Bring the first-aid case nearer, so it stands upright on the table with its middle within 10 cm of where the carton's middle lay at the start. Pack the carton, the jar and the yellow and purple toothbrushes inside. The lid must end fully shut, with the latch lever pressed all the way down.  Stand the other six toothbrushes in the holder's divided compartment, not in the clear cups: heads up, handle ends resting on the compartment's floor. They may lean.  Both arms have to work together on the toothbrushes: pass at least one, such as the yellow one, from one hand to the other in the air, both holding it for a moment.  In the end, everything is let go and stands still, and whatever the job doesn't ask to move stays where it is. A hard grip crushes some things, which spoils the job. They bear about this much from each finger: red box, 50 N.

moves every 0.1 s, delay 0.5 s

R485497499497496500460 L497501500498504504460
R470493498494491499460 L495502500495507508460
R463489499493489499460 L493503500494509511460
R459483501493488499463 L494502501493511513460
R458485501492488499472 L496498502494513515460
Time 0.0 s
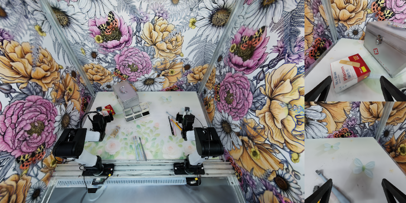C550 R571702389516533593599494486094 L403698386480526594598499521093

R461490498491488499490 L496495503495513514474
R460490497490488499500 L496496503494514515491
R459489496489488499500 L496497503493515515500
R460487497490488499500 L497498502494514514500
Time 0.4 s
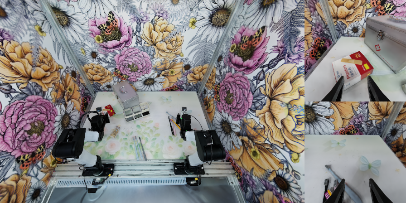C550 R563701388509538592600493494038 L401700386482530594598505517035

R459486497491487499500 L497498501494514514500
R459488495490487499500 L497500501493515515500
R460488495491488499500 L497498501493514514500
R458487495491487499500 L496497502494514515500
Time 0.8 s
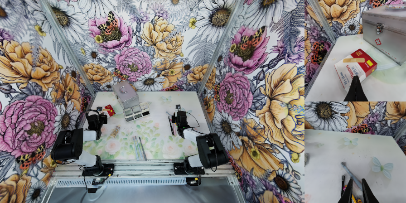C550 R552699387498545589599492506019 L399701386487534593598517507000

R457490495489487499500 L496498500493515515500
R460493496489488499500 L496499500494514514500
R458493495489487499500 L495499499493514514500
R458493494489487499500 L496500499493515514500
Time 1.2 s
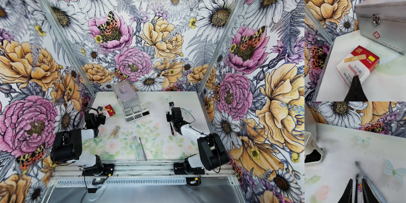C550 R537695387486554583597492522019 L396702386494541591595530493000

R459492494489488499500 L496500499493514514500
R460492494490488499500 L496501499493513513500
R464493493490489499500 L497503498493513512500
R468494493491490499500 L497504498493511511500
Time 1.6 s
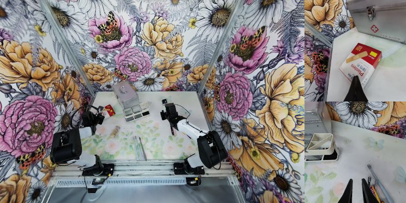C550 R524690386476560576593493535019 L394703387499547588589542479000

R473495494492491499500 L497505498494510509500
R480496494494493499500 L498505498495508506500
R488497496496495499500 L495506498493510509500
R493498496497497499500 L492506499491513513500
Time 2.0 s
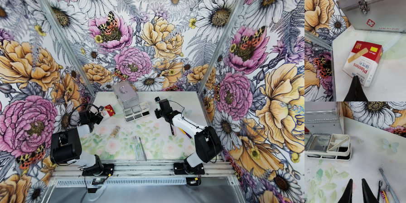C550 R513688386468566568589496546019 L392702387502552586581550468000

R495497498 L494504500492512511500
R495496499 L495506498492512511500
R494495500 L496509496491513511500
R494494501 L496510496490512510500
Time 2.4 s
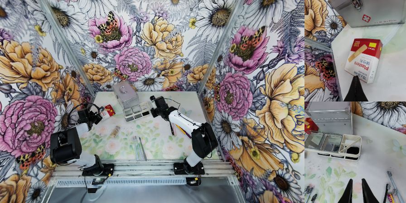C550 R504686385463571560585499553019 L391703387503556583572556459000

R495495501 L494508497490513511500
R497497501 L494507496490513512500
L493508495491512512500
L495508495492509508500
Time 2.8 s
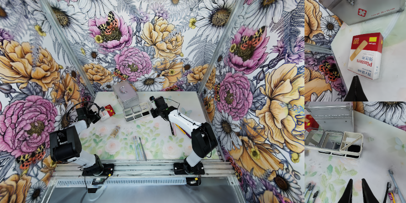C550 R504687384463574557584500554019 L388703387504562578559562448000

L497508494494505504500
L498506495496503502500
L498504496497501501500
L497503497
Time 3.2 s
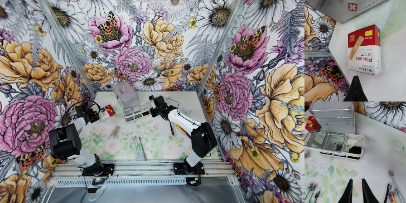C550 R503686384462573557583500555019 L387704388505567574547564439000

L497503497
L498502498
hold
hold
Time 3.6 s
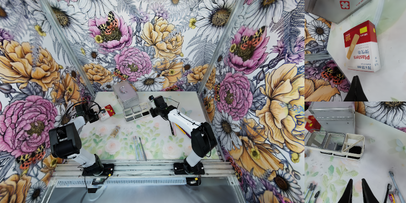C550 R503686384462573557583500556019 L386705387506571570538564433000

hold
hold
R495507487495502498500 L499507504
R489514475490503495500 L499514508
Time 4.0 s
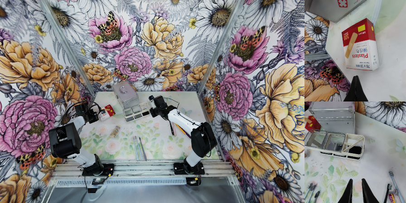C550 R503686384462573557583500556019 L386706386505572569538562431000

R488518469487504494500 L499517510
R491522466484507492500 L499515510
R496525465483510490500 L500511511503500501500
R498524467483511490500 L501510510504500501500
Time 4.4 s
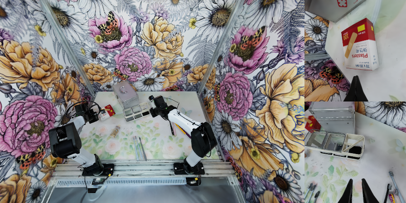C550 R502686384462573557583500556019 L386706386506573568538562431000

R498525464483511490500 L502511507
R499525463482512489500 L503511503
R500523465483511489500 L504511500
R499523464483511489500 L505512497
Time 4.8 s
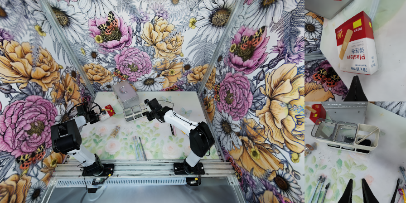C550 R496689375464579549582502558019 L385712387506575566538560430000

R500524462483512488500 L505512495
R501523464484511489500 L506511494
R500523462483511488500 L506510494
R501522463483511488500 L507509494
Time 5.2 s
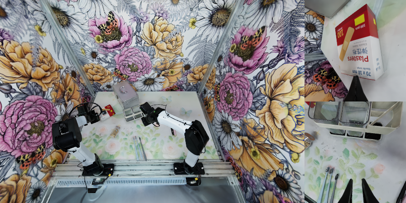C550 R491695365473589537585503553019 L383714390505573568538562431000

R500520464483510489500 L507509494
R505515472487508491500 L507509494
R507513475489508492500 L507509494
R507511479490507492500 L507509494498500498500
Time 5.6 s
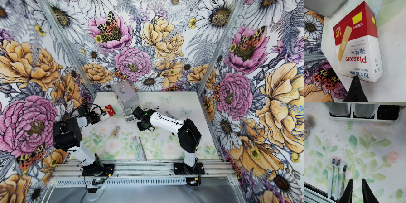C550 R486701354483596524588504548019 L384716390504572570537564432000

R504510480490506493500 L506509494497500498500
R504511481491505493500 L505508494497500498500
R507509483492505493500 L505508494497500498500
R507508485493505493500 L505508494497500498500
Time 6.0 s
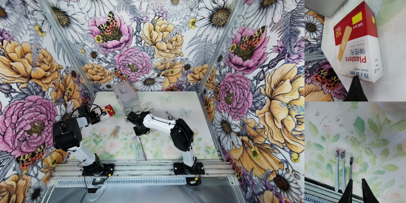C550 R483707343493599510591502542019 L384716390504571570537564433000

R507507486494504494500 L505507494496500498500
R507507487494504494500 L505507495496501498500
R508507487494504493500 L504506495496501498500
R508507489495504493500 L504506495496501498500
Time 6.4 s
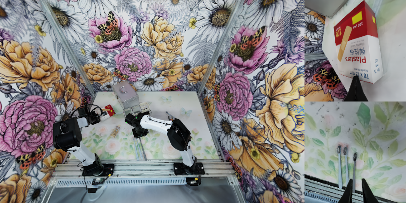C550 R481709339495600504592503539019 L384716390503570571537565434000

R509506491496503494500 L504506495497501498500
R511504493497503494500 L504506495497501498500
R511503495497503495500 L504506495497501498500
R511503495497502495500 L504506495497501498500
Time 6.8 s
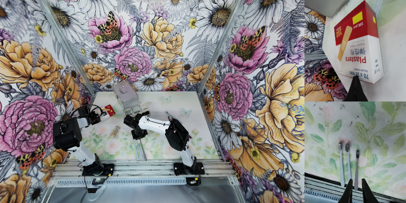C550 R480710336497600500593503537019 L384716390503570572537565434000

R511503496498502495500 L504506495497501498500
R509503497498502496500 L504506496497501499500
R507503498499502497500 L504506496497501499500
R505503499 L504505496497501499500
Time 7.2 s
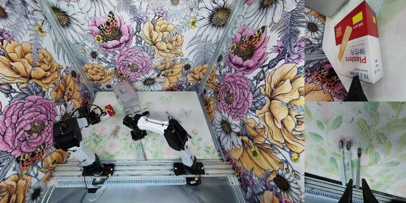C550 R479711335499600498593502536019 L384716390503570571537565434000

R504502499 L503505496
R503502500 L503505496
R503502500 L503505496
R503502500 L503505496
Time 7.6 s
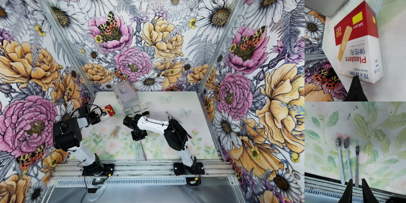C550 R481711334501600496594500535019 L384716390503570571538565434000

R502502500 L503505496
L503505496
L503505496
L503505496
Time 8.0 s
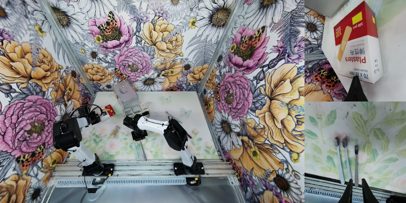C550 R481711333502600496594500534019 L384716390504571571538565434000

L503505496
R498514502 L501507495
R495529504 L498509493
R494538504 L496510492
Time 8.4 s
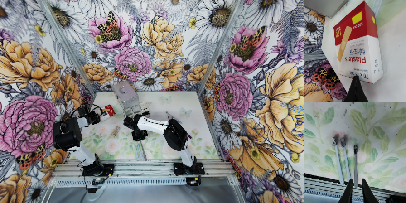C550 R482712333503600495594499534019 L384716390504571571538565434000

R493541504 L494512490
R492531504 L492512488
R491522505502499503500 L491512486
R490511506502499504500 L489512485497498499500
R493506505501500503500 L487512483496497500500
R495503503 L485513482496497501500
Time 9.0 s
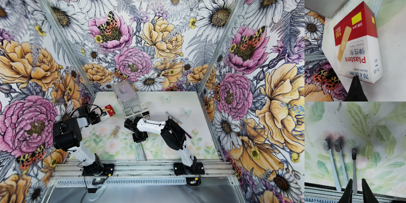C550 R483718333505600494594497534019 L384716390504570571537565433000

R497502501 L484514480496496501500
R497502500 L482515479495495502500
R498502500 L482516478494495502500
R498501500 L481518478494494503500
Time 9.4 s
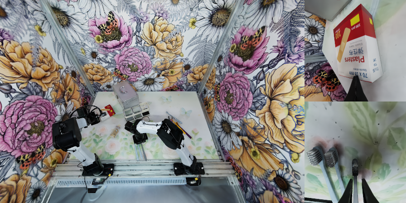C550 R482727333505600495594498534019 L384716389508569572536565433000

L481519477494494503500
L480519477493494503500
L479520478493494503500
L479519478493494503500
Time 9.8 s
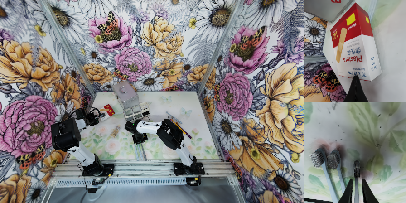C550 R481727334503600495594499534019 L383716387511567573535566434000

L479519479493494503500
L480516482494495504500
L471490504506496509500
L467485508508496510500
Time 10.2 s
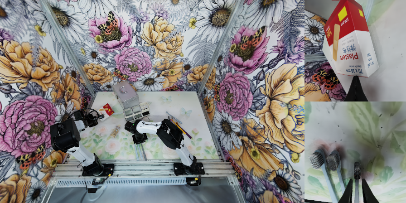C550 R481728334503600495594498534019 L382717385511567574536567434000

L465486507507495510500
L467486508507495511500
L469486510507495511500
L470486511507495511500
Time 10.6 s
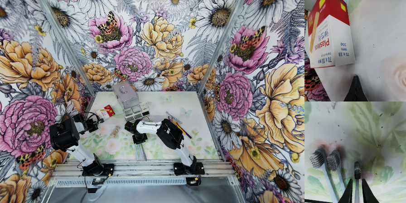C550 R481728334503600495594499534019 L382727376515575564540555427000

L470486511507495511500
L470486511507495511500
L470486511507494511500
L472486512507495510500
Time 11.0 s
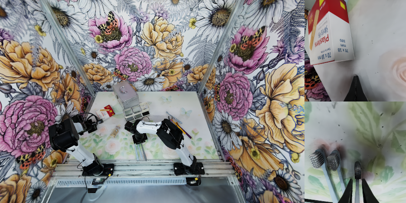C550 R481728334503600495594499534019 L381727375516575565540555427000

L477486512507496510500
L480486513507497509500
L484487512507498508500
L488487512506499506500
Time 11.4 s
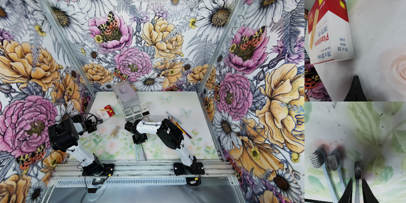C550 R481728334503600495594499534019 L380727374515575565540555427000

L493487511506500504500
L497487511506501502500
L499488510506502501500
L501490508505502500500
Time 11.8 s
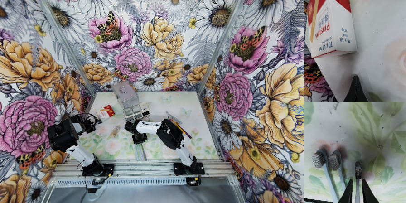C550 R481727334503600495594499534019 L377727374511575565540556428000

L503492506504502499500
L504495503502502499500
L504496502
L503497501
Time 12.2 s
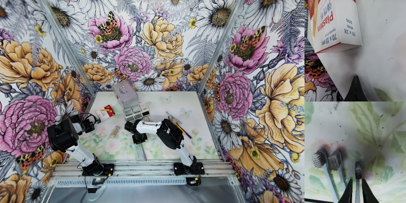C550 R481727334503600495594499534019 L373726375504575566539560430000

L502497501
L502498500
hold
L502501499
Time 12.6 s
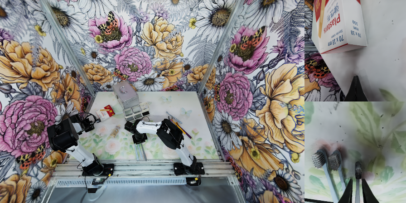C550 R481727334503600495594499534019 L373724377505573568538562431000

L501502498
L501502498
L500502499
hold
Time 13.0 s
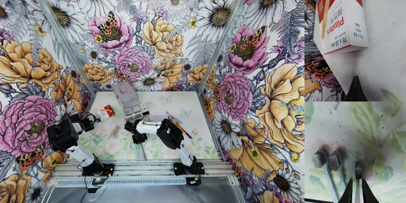C550 R481727334503600495594499534019 L373723377505572569538563432000

hold
hold
R500500500500500500482 L500487500
R500500500500500500482 L500473500
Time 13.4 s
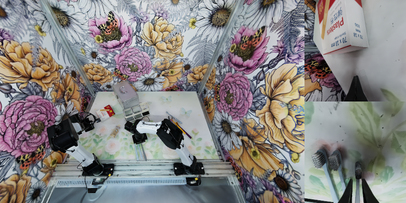C550 R481727334503600495594499534019 L373723377505572569538562432000

R500501500500499500494 L505461505
L512458509501498500500
L514475506
R500486500 L521489508496495497500
R501471501501500500496 L524497512495493497500
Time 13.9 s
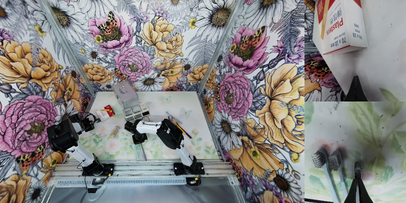C550 R481727334503600495594499534006 L373722377506573568538562431000

R501459501 L529494519496492498500
R503452507506499502496 L518492515498493500500
R506446512511498504496 L503494508499492500500
R507449515514498505496 L492497502499492500500
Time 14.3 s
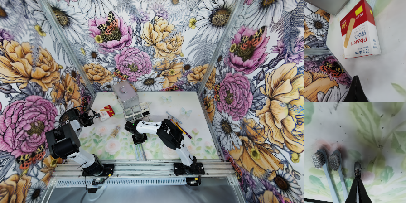C550 R481727334503600495594499534005 L377709381506570572535566433000

R507450522518498506496 L491499500499493500500
R507453528521498507496 L492498501500495501500
R506463525518498506496 L493498501500495501500
R506463528520498507496 L494498501501497501500
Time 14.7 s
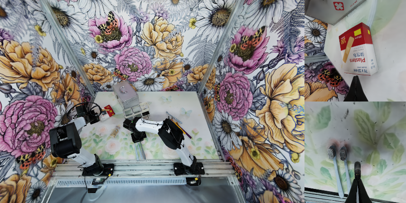C550 R480719335503600496594499535005 L388707386507572569537562431000

R507463530522498507496 L495497501
R506470524519498506496 L497497501
R505464527521498508496 L498497501
R505460531523498509496 L499498502
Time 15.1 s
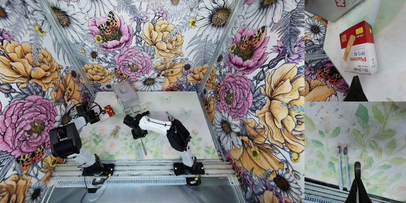C550 R481707340497599510593499537005 L387708386505573568540561432000

R504467526519498507496 L499498502
R504462529522498508496
R503459531524498509496
R503466526520499508496
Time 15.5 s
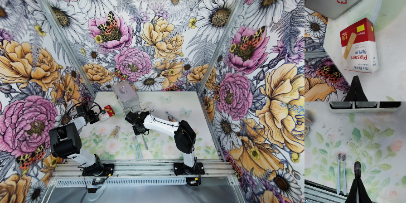C550 R482699345492597523592498539005 L386708385503573568541561432000

R503459529522499510496
R502455532524499511496
R503462526521499509496
R502456529523499510496
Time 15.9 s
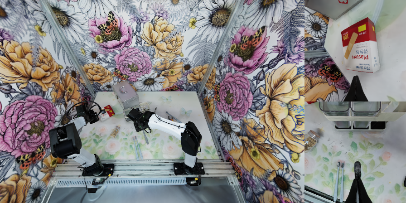C550 R483692352485591538591498541005 L385707386503573569541562433000

R502453530525498511496
R502460525521499509496
R502454528523499510496
R501449530525498512496
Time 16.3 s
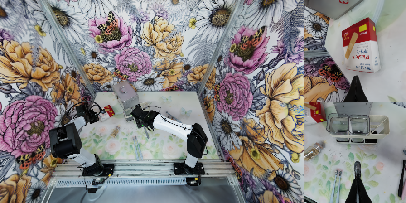C550 R484683359478582553590496543005 L385707386502572569541562433000

R502456525522499511496
R504451526524499512496
R502445527526498513496
R502452522522499511496
